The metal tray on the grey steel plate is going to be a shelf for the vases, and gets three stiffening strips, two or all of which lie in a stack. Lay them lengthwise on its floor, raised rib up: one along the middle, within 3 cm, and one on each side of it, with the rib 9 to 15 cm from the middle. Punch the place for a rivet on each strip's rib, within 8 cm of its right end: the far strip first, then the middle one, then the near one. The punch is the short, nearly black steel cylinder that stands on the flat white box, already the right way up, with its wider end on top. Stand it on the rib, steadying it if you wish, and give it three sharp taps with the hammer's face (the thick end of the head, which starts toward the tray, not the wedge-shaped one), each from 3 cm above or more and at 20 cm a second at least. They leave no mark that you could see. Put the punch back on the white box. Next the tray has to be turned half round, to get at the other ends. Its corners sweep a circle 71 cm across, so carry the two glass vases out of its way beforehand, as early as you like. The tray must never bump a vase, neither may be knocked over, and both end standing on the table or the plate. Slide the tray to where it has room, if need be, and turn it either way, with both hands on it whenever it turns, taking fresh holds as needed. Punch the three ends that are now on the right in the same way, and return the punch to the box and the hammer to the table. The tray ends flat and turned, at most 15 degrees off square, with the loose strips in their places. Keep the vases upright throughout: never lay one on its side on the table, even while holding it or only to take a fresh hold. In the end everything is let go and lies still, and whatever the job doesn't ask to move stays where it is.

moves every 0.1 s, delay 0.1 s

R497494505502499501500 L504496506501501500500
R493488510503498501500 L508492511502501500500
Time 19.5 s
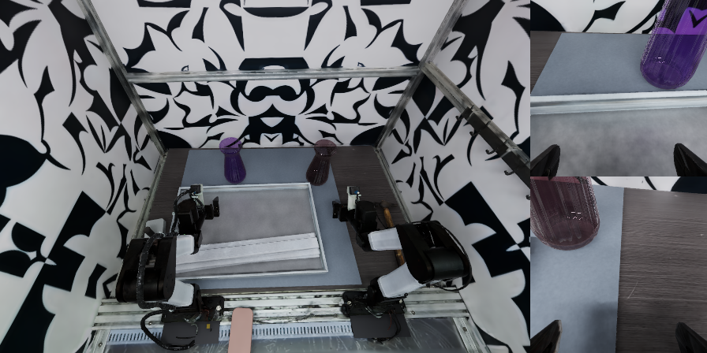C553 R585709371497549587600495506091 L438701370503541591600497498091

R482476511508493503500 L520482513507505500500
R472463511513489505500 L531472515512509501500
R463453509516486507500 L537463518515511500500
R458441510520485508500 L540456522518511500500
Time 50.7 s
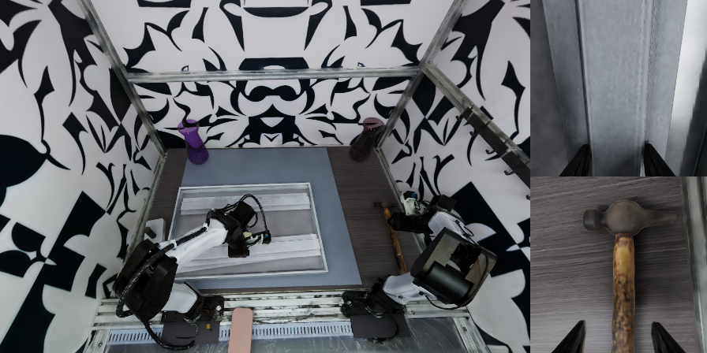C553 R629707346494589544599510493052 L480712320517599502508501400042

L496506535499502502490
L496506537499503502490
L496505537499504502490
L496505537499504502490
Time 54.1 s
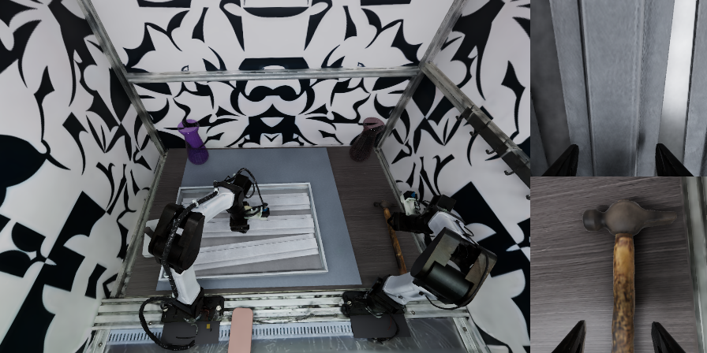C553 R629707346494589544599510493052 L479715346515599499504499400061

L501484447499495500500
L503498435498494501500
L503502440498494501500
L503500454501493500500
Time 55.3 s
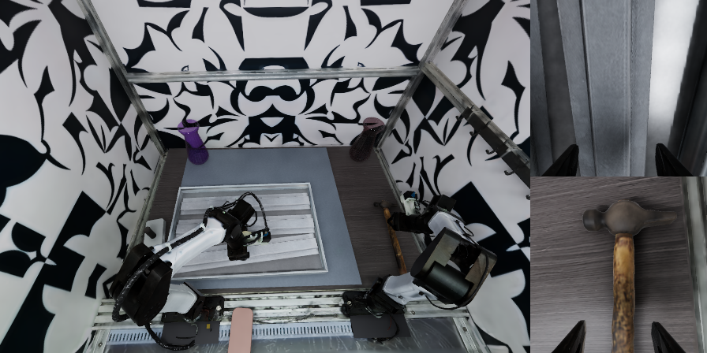C553 R629707346494589544599510493052 L480709318517599499511497401061

L499498503503499501500
L499499502
hold
hold
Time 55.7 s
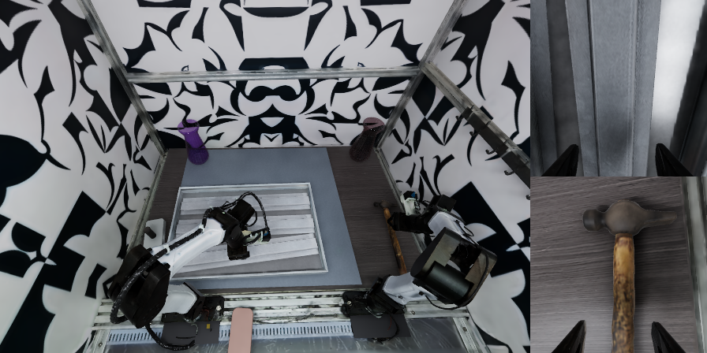C553 R629707346494589544599510493052 L480708318516599502513500401061

hold
hold
L501505500
L501511501
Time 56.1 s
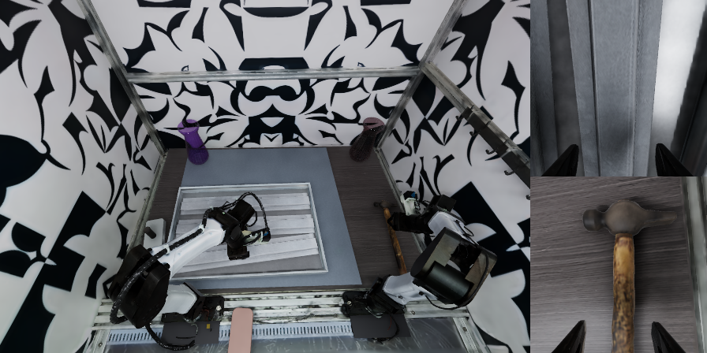C553 R629707346494589544599510493052 L479708319516599502513500401061

L500516501
L501517501
L501517502
L502515503
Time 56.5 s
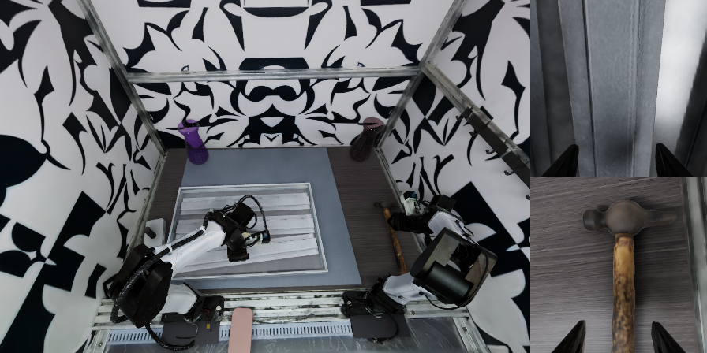C553 R629707346494589544599510493052 L479712318516599503513501401061

L502514503
L501511502
L501511502
L500512501
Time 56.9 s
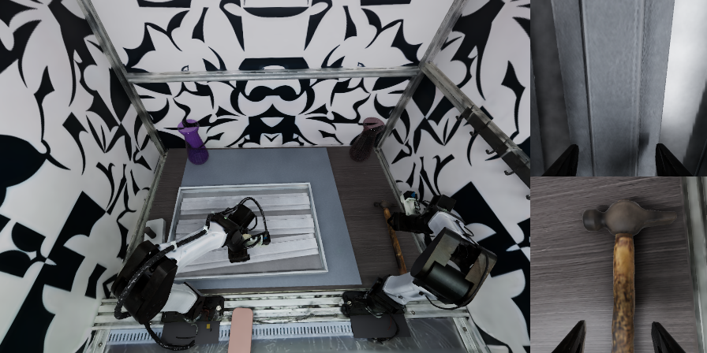C553 R629707346494589544599510493052 L480715318517599503513501401061

L500512501
L500509500
L500505501
L500504501
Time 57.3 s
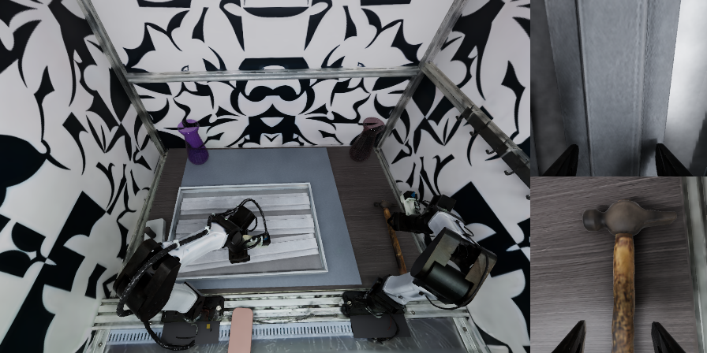C553 R629707346494589544599510493052 L480717319517599504513501401061

L500504500
L499504500
L500503500
hold
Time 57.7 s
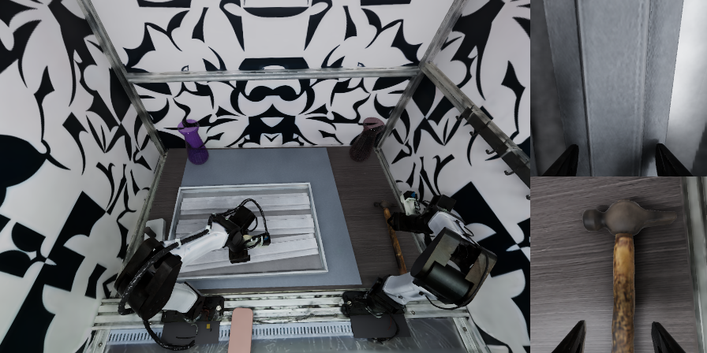C553 R629707346494589544599510493052 L480718319516599503513501401061

hold
hold
hold
L501500500500500500469
L501500500500500500469
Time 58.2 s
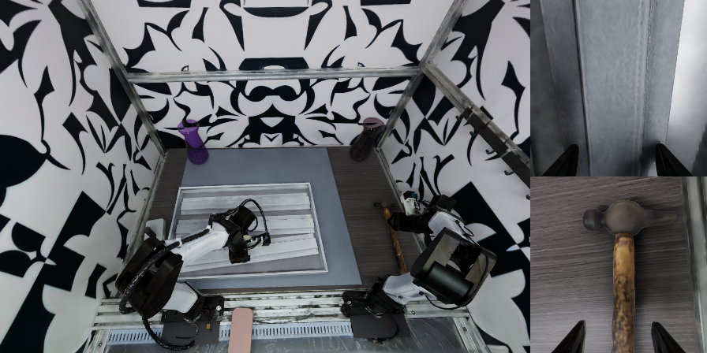C553 R629707346494589544599510493052 L480718318516599502513500401054

L500500500500500500483
L500500500500500500488
L500500500500500500488
L500500500500500500488
L500499500
L500498500
L500496500
L500494500
L500494501
L500493501
L501493501
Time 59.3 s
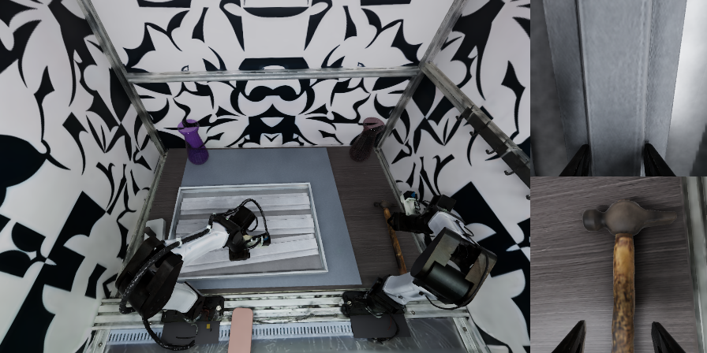C553 R629707346494589544599510493052 L480718319516599502513500401043

L501494501
L501493502
L501494502
L501494502
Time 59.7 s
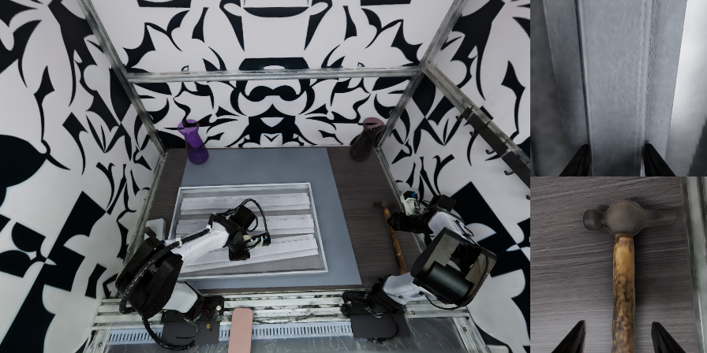C553 R629707346494589544599510493052 L480718318516599502513500401043

L501496502
L501496501
L501497501
L501497502
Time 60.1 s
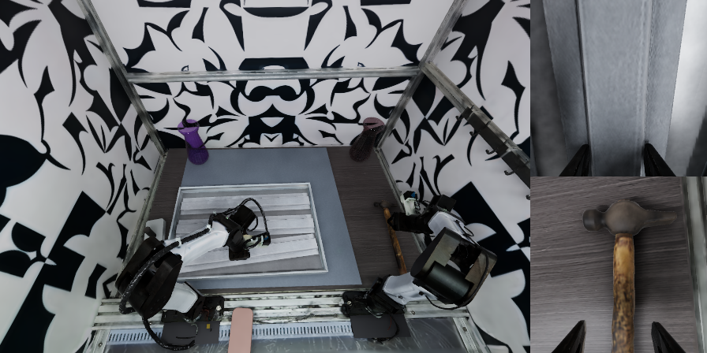C553 R629707346494589544599510493052 L480717318516599502513500401043

L501498502
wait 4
L500500499500501500490
L500500498500502500490
L500500497500503500490
L500501496499504500490
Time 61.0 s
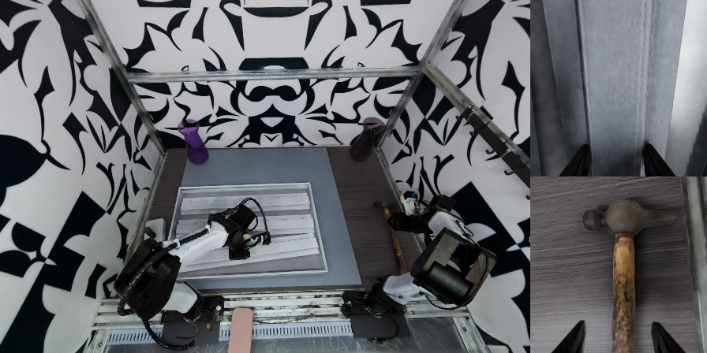C553 R629707346494589544599510493052 L480716319516599503512501401043

L500501495499505501490
L500502494499505501490
L501501494499506501490
L501503494499505500490
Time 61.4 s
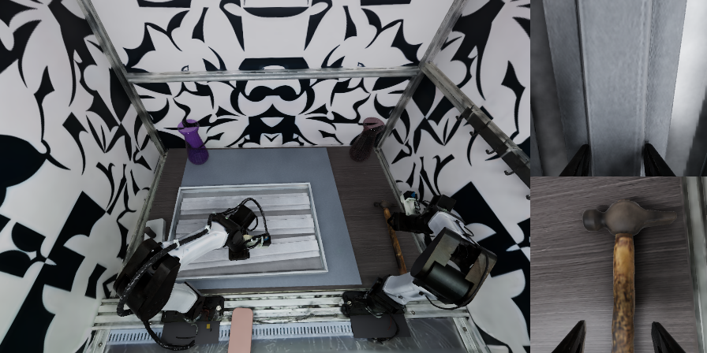C553 R629707346494589544599510493052 L480716318516599502509501400043

L500504495499504500490
L500505496499503500490
L500506495
L499506495
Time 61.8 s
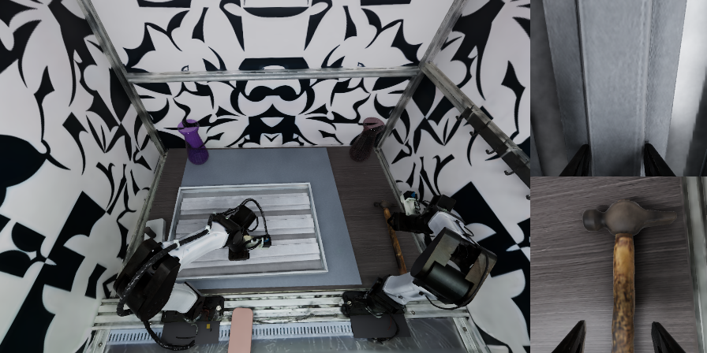C553 R629707346494589544599510493052 L480716318516599502506501400043

L499506495
L499506495
L499506495
L499506495
L499506495
L500505496
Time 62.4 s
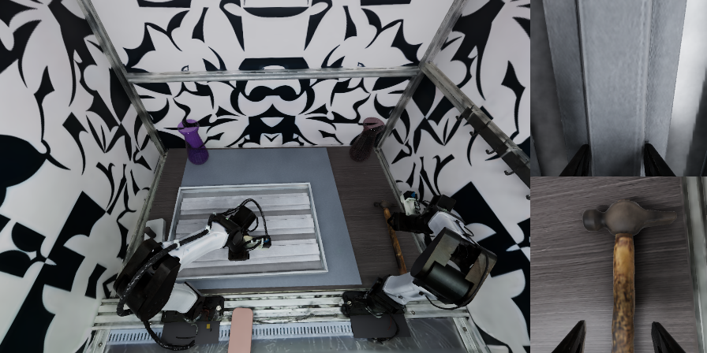C553 R629707346494589544599510493052 L480716318516599502505501400043

L501503497
L501502499
L501502499
L500502498
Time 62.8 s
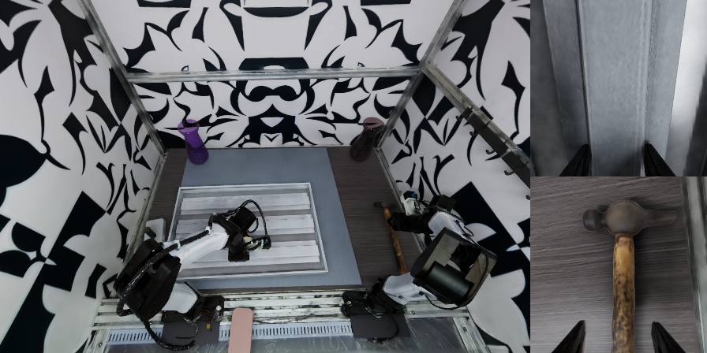C553 R629707346494589544599510493052 L480717317516599502504501400043

L500502498
hold
hold
hold
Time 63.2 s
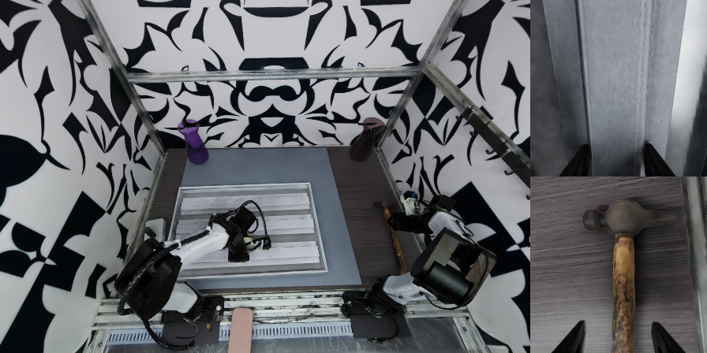C553 R629707346494589544599510493052 L480718317516599501504500400043

hold
L500500500500500500520
L500500500500500500520
L500500500500500500515
hold
